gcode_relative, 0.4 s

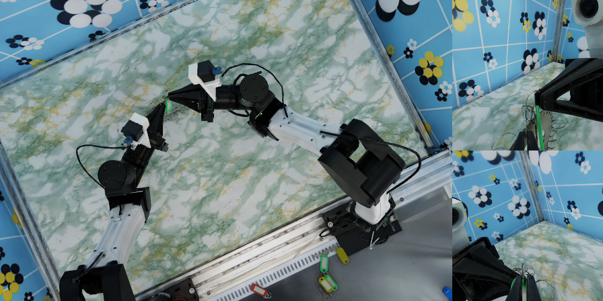R 468 19 178, 43 90 4, 87 -39 -30, 3. L 462 62 156, 64 -77 -2, -77 -64 1, 2. Camera 281 -23 815, 4 -2 -100, -42 -91 0

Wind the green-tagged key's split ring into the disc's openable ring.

T1 G91 G1 X0.0 Y0.0 Z0.0 A0.2 B-0.2 C0.1 S0.0
T2 G91 G1 X0.4 Y0.2 Z0.5 A0.1 B-0.2 C0.0 S0.0
